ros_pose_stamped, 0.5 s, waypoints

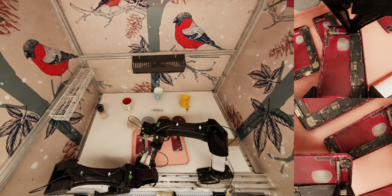R 185 17 82, 3 5 -100, 86 -52 0, 9. L 103 83 80, 62 -35 -70, -50 -86 -1, 66. Camera -104 80 863, 67 -4 -74, -11 -99 -4
right_pose: {position: {x: 0.1845, y: 0.0169, z: 0.0824}, orientation: {x: -0.870, y: -0.492, z: -0.025, w: 0.013}}
right_gripper: {position: 0.0095}
left_pose: {position: {x: 0.1026, y: 0.0827, z: 0.0795}, orientation: {x: 0.891, y: -0.242, z: 0.372, w: 0.098}}
left_gripper: {position: 0.0659}

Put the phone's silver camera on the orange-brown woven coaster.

right_pose: {position: {x: 0.1848, y: 0.0175, z: 0.0800}, orientation: {x: -0.870, y: -0.493, z: -0.022, w: 0.012}}
right_gripper: {position: 0.0085}
left_pose: {position: {x: 0.1025, y: 0.0831, z: 0.0789}, orientation: {x: 0.891, y: -0.242, z: 0.371, w: 0.097}}
left_gripper: {position: 0.0254}
